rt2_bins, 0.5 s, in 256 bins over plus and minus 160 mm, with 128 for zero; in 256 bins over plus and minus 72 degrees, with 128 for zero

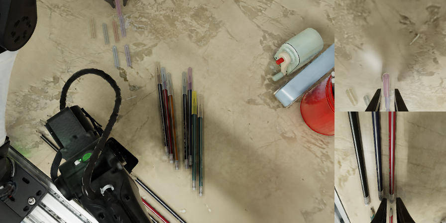R 130 133 23, 2 8 -100, 100 -5 2, 15. L 418 346 27, -11 -9 -99, 74 -67 -2, 18. Camera 150 14 756, 19 14 -97, 61 -79 0

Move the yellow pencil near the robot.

0 157 76 132 128 131 80 214 92 34 133 128 128 119 171
